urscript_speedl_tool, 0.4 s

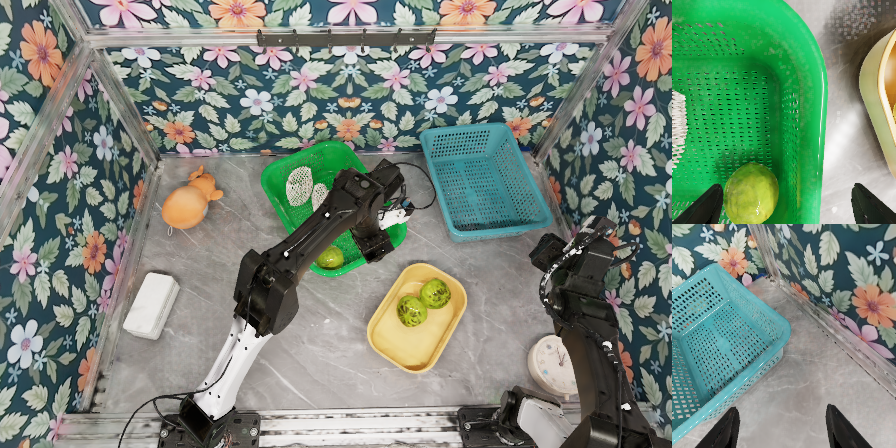R 467 771 419, 32 53 79, 83 25 -50, 57. L 72 837 465, 13 99 9, 46 2 -89, 85. Camera 965, 0 85 53, 100 0 0

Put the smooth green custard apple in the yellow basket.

speedl(in_tool([0.000, 0.000, 0.000, 0.00, 0.00, 0.00]), a=5) # right
rq_move(97) # right
speedl(in_tool([-0.016, -0.036, 0.049, 0.00, -0.01, -0.01]), a=5) # left
rq_move(21) # left
